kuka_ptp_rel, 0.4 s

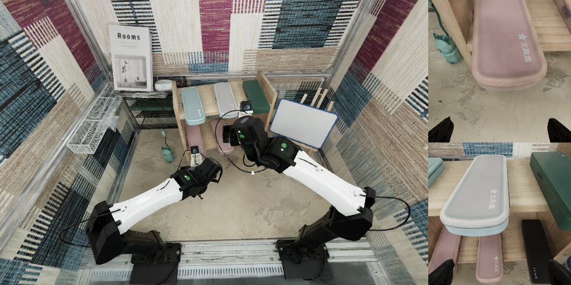R joints 55 88 103 -41 43 20, 343 -42 420, 93 13 -34, 13 -99 -3, 92. L joints -51 76 61 -39 -43 -45, 296 123 214, 79 9 -61, 13 -99 2, 92. Camera -129 48 897, 64 0 -77, -2 -100 -2

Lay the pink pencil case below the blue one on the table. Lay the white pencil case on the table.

R: PTP_REL {A1 2.36, A2 8.78, A3 15.90, A4 -7.88, A5 1.69, A6 0.91}
L: PTP_REL {A1 -1.31, A2 6.79, A3 11.01, A4 -8.19, A5 -0.46, A6 -4.58}
